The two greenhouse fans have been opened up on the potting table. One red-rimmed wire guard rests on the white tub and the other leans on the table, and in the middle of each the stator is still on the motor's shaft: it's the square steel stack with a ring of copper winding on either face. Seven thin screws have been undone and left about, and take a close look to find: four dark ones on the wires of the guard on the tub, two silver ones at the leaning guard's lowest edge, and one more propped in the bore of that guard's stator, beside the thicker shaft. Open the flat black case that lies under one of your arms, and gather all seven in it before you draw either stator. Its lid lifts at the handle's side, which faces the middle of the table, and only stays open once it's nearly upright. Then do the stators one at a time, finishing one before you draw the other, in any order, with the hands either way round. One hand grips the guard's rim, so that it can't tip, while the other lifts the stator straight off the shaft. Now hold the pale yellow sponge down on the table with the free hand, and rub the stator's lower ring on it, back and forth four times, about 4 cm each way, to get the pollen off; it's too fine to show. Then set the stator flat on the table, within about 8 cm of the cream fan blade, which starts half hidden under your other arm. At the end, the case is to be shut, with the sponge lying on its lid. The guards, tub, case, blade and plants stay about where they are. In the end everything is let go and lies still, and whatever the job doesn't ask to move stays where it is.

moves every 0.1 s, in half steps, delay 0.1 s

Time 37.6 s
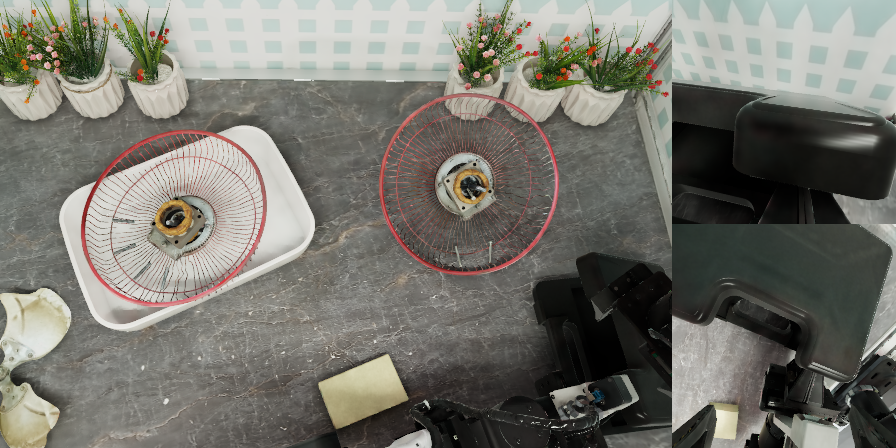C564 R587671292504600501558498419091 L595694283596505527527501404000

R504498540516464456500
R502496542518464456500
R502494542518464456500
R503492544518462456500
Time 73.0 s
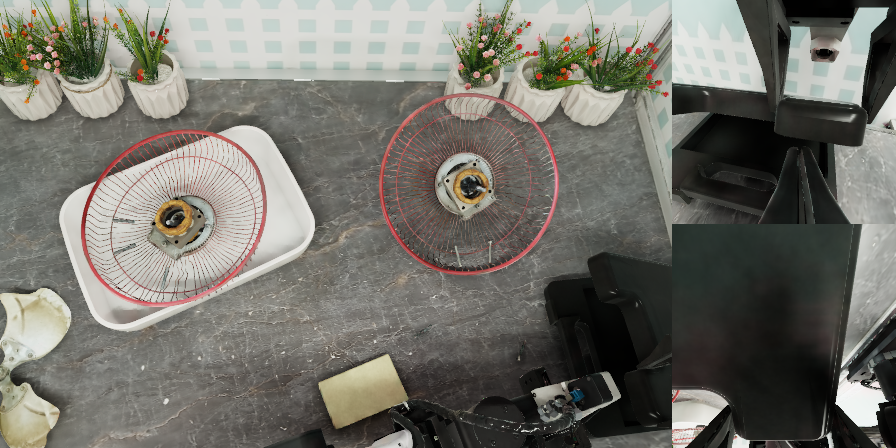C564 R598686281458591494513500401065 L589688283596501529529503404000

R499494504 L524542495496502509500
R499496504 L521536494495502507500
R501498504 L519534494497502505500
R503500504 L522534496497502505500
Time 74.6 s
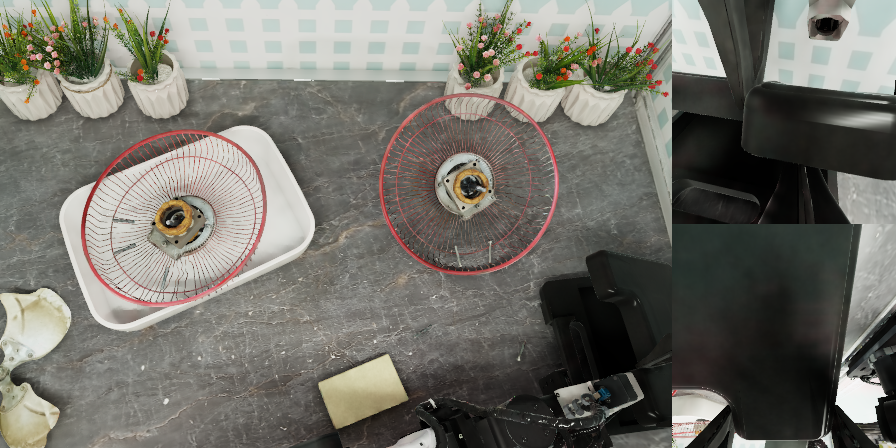C564 R597685282457590495514501401065 L596694283596506528528502404000

L498496502
L498496502
hold
hold
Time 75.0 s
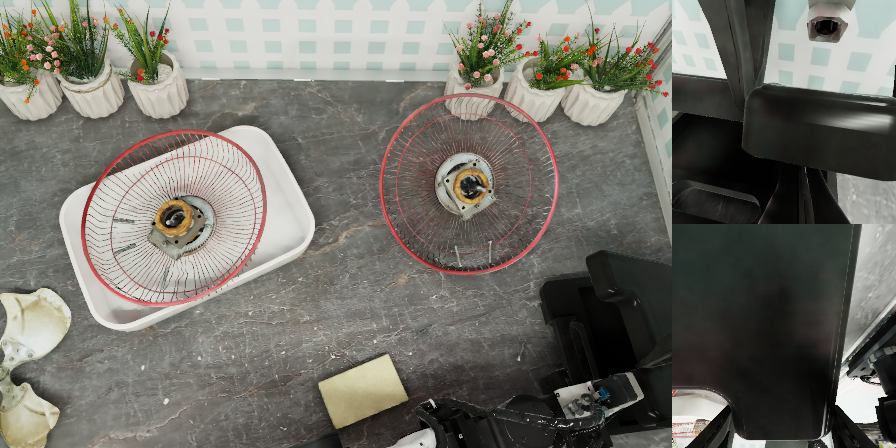C564 R597685282457590495514501401065 L596694283596505528528502404000

hold
hold
hold
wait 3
R500500500500500500529
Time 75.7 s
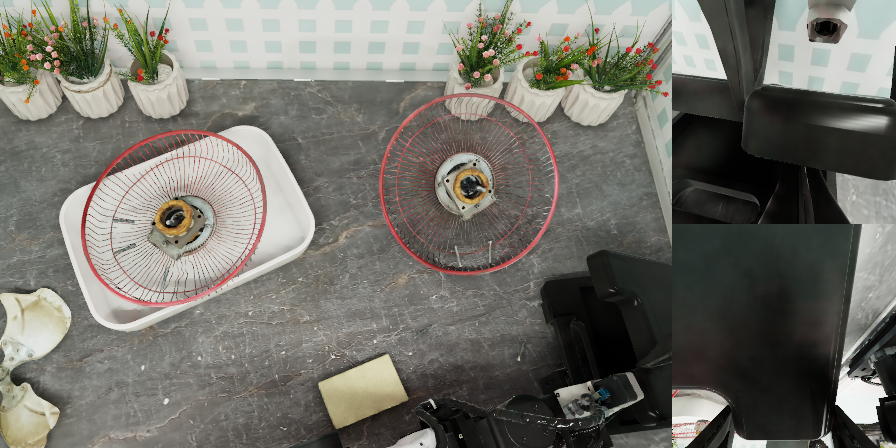C564 R597685282457590495513501401065 L597694283596505528528502404000

R500500500500500500529
R497500496498500502519
R496502493495500503500
R495502493495500503500
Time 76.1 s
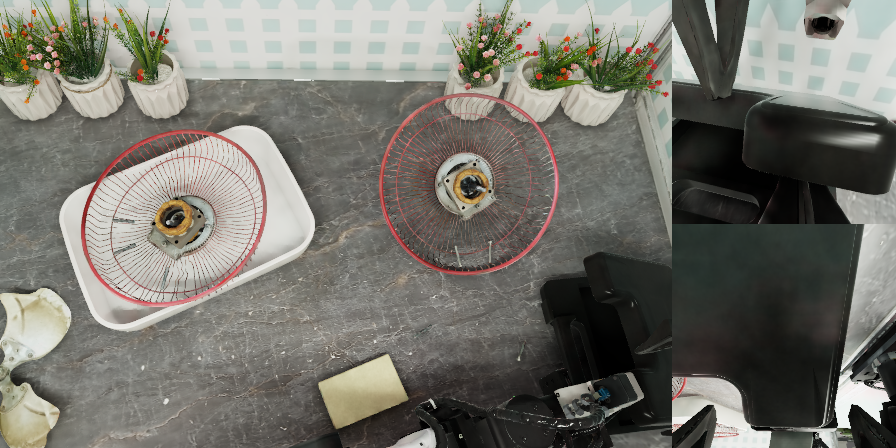C564 R598685283459591497513503401091 L597694283596505528528502404000

R496502493495500503500
R496486493494500501500
R498470492495500497500
R502446498497498486500
R502430500500494478500
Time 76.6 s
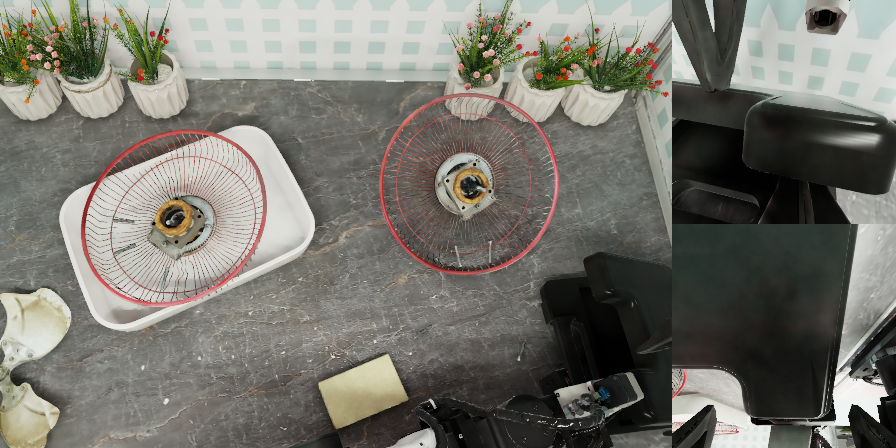C564 R598683283459591497513503401091 L597694283596505528528502404000

R495436505502486469500
R489450508504478467500
R486476511501472465500
R489490518503470463500
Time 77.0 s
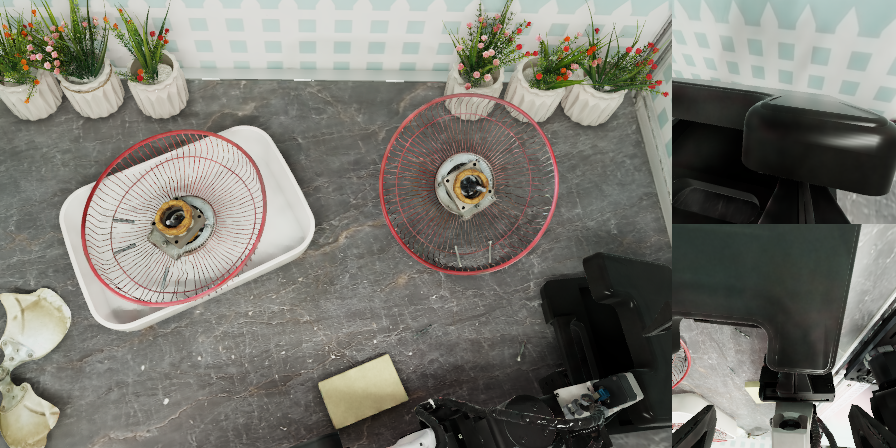C564 R595673286472596498524505403091 L596694283596505528528502404000

R496496523506470460500
R502496530512470459500
R504496532514470458500
R505498534514470458500
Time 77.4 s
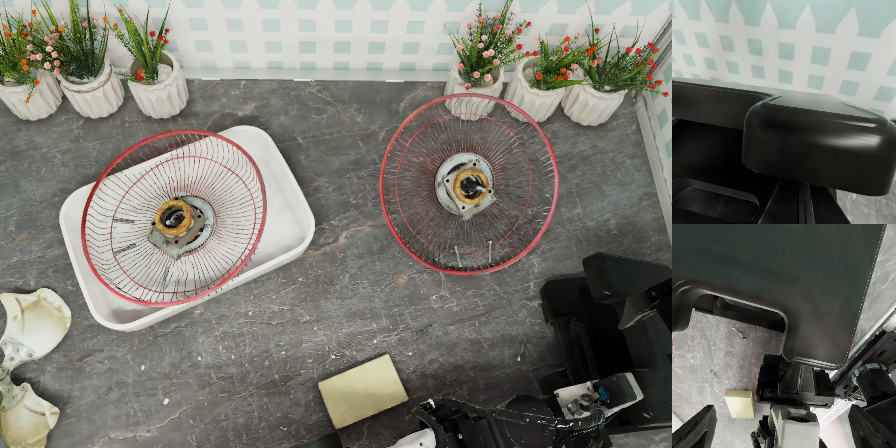C564 R592672288486599496541502409091 L596694283596505528528502404000

R505500534512470457500
R505502536512468457500
R505500538514468456500
R507498537516468456500
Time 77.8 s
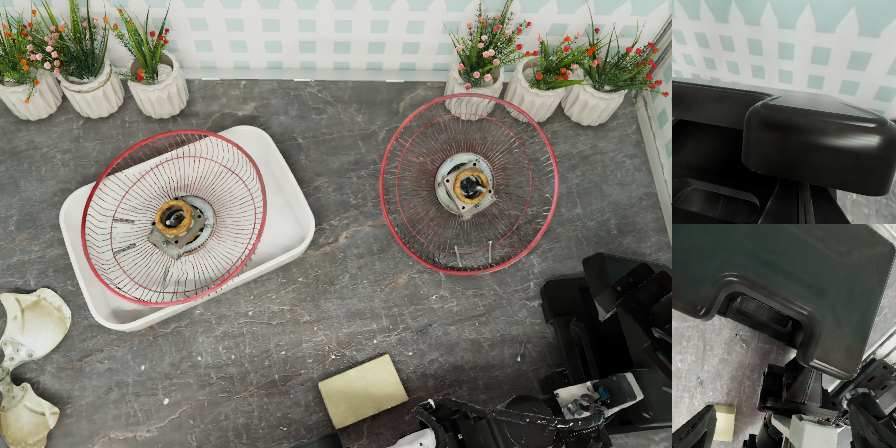C564 R588672293505600500559497420091 L596694283596505528528502404000

R508496539518466456500
R506494542518466456500
R505492544518466456500
R505490546518466456500
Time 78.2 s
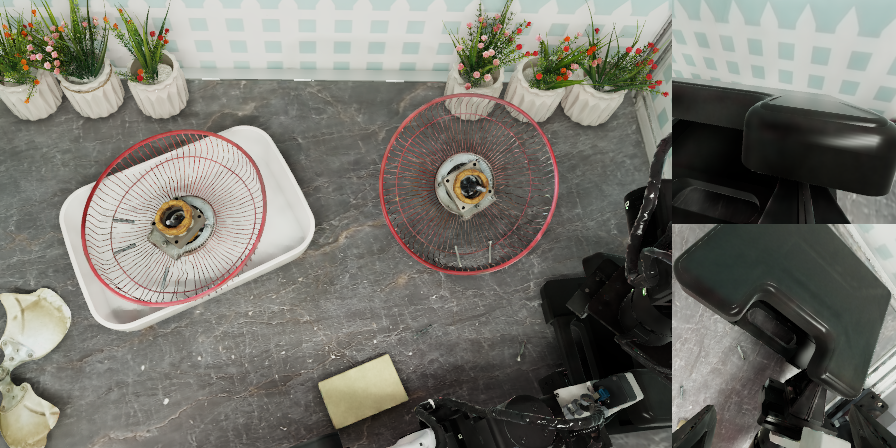C564 R586672296521597508573490432091 L596694283596505528528502404000

R505490546520466457500
R505488548520466457500
R503486548520464455500
R502486551520464455500
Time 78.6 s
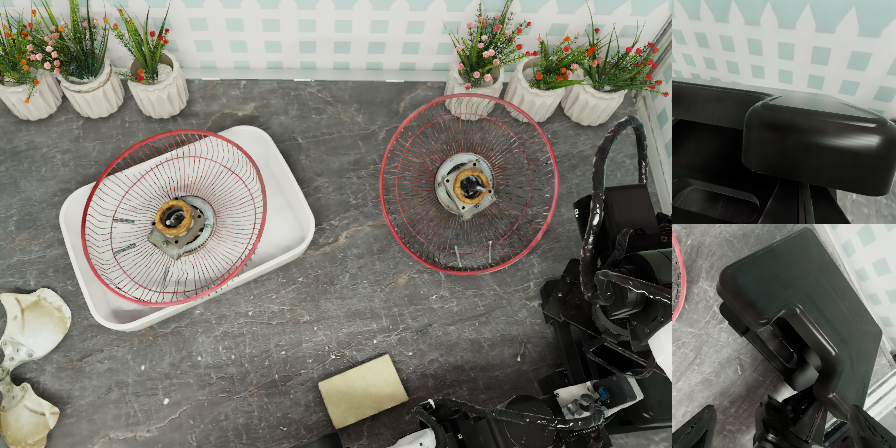C564 R583672301535592519583480447091 L596694283596505528528502404000

R502490551517466454500
R504492550515466454500
R507494547511468453500
R509498545507470452500
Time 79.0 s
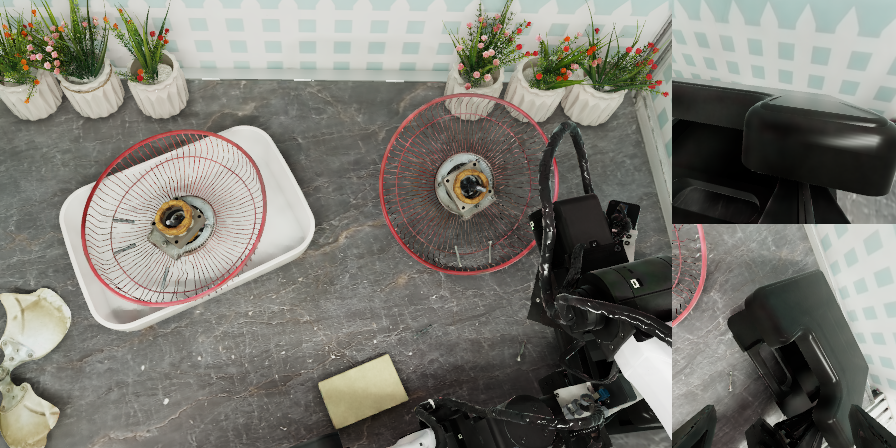C564 R582673305546584530587465464091 L596694283596505528528502404000

R510504543502472451500
R512510540498474449500
R514518538494476448494
R515518536491478447494
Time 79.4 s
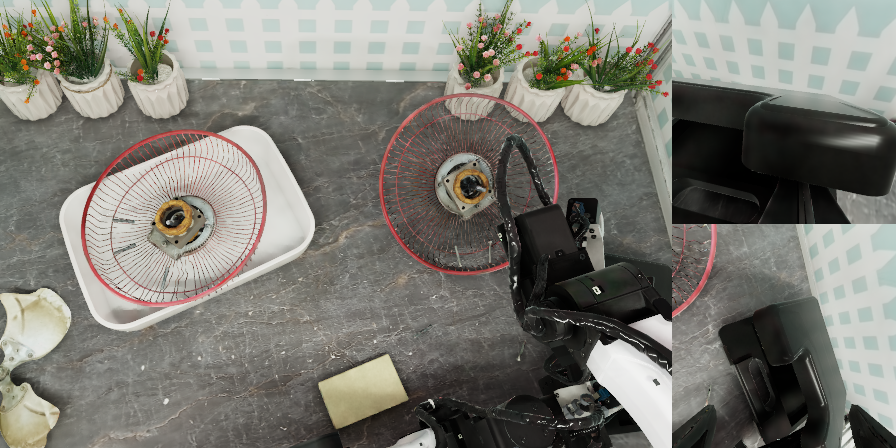C564 R582675309557574535582447480090 L596694283596505528528502404000

R515518534490478447494
R514518530490480449500
R513508526496484460500
R513506524499486465500
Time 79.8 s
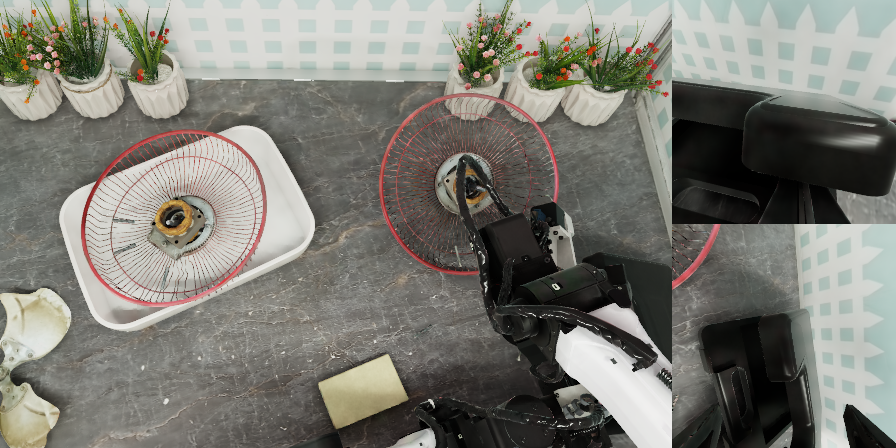C564 R583679312567565536571429496084 L596694283596505528528502404000

R511504522500488467500
R509508523498488468500
R506508519498490470500
R506508519498490472500
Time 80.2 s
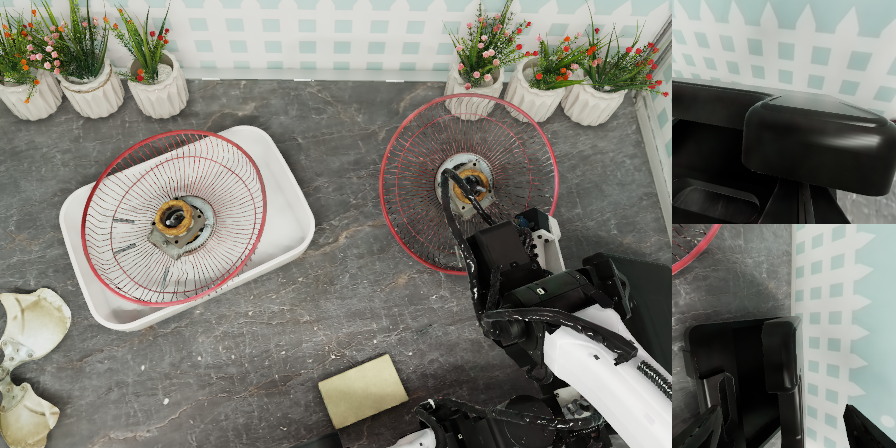C564 R584681313572558538561421504084 L596694283596505528528502404000

R508506519498490470500
R505504517501492473500
R505500513504496481500
R502496512506498487500
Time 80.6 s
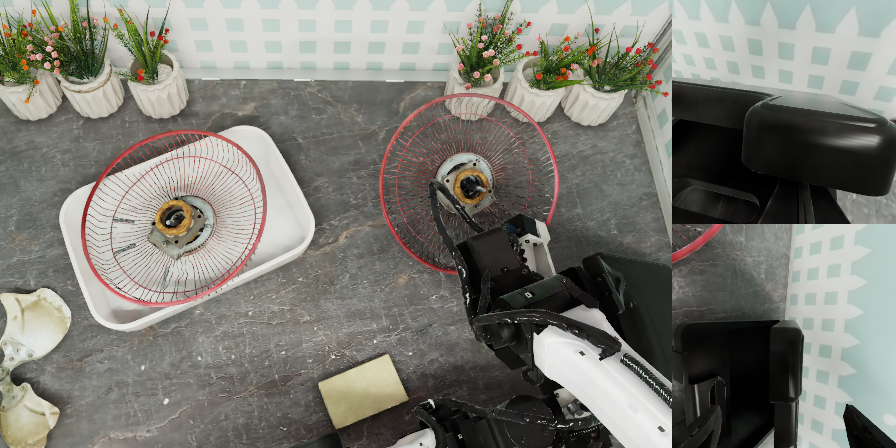C564 R584683314575553540553416511084 L596694283596505528528502404000

R504496509508500490500
R504496509506500491500
R504498507506502491500
R504498507505502493500
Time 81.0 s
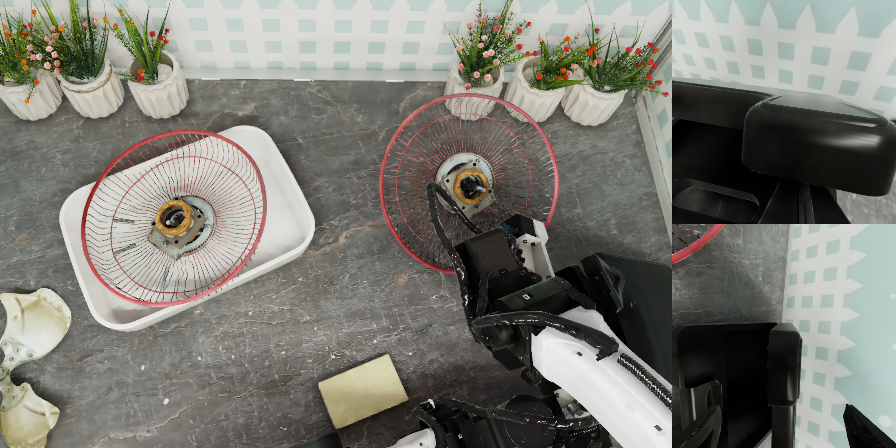C564 R584683315576550541551415510084 L596694283596505528528502404000

R501500504503502495500
hold
hold
hold
